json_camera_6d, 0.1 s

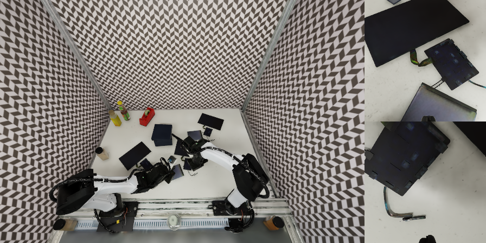R 86 271 832, 1 63 78, 87 -40 31, 0. L -52 277 825, 53 -10 84, 75 51 -42, 0. Camera 880, -2 -64 -77
{"right": {"position": [0.086, 0.271, 0.832], "rotation": [-0.501, -0.668, 0.551, 0.866, -0.395, 0.308], "gripper": 0.000}, "left": {"position": [-0.052, 0.277, 0.825], "rotation": [0.386, -0.855, -0.346, 0.753, 0.509, -0.417], "gripper": 0.000}}

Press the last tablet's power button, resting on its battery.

{"right": {"position": [0.108, 0.242, 0.840], "rotation": [-0.458, -0.678, 0.575, 0.889, -0.366, 0.277], "gripper": 0.000}, "left": {"position": [-0.038, 0.238, 0.835], "rotation": [0.381, -0.873, -0.304, 0.780, 0.481, -0.400], "gripper": 0.000}}
